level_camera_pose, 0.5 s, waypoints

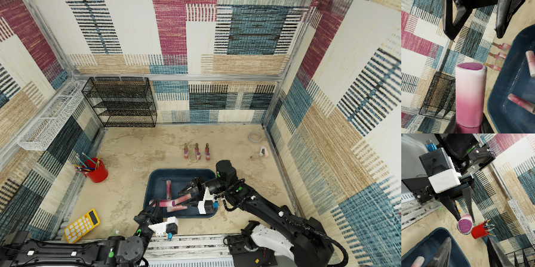R -52 647 248, -94 9 -33, -27 -80 54, 44. L -149 681 240, 28 8 96, 34 92 -18, 24. Camera 911, 1 75 66, 100 -2 0
R487662312406509467473420554044 L463670310528508596534592482024

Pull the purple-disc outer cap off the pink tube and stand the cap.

R476665309406508467474421555044 L463670310528508596534592482000
